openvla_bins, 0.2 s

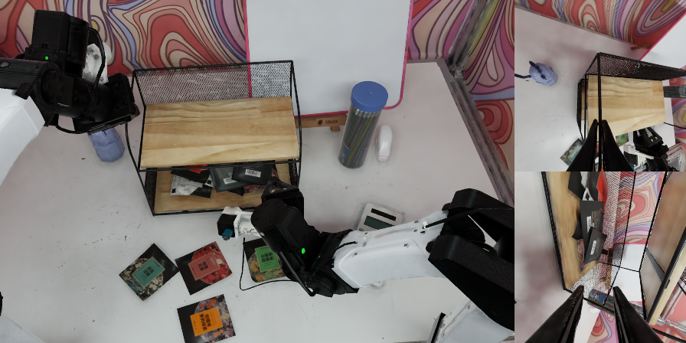R 34 41 820, -16 -52 84, -6 -84 -54, 39. L -214 -102 740, 29 1 96, 92 -26 -27, 4. Camera 790, -1 -57 -82

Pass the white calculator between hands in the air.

132 128 116 125 126 127 108 128 128 128 128 128 128 0
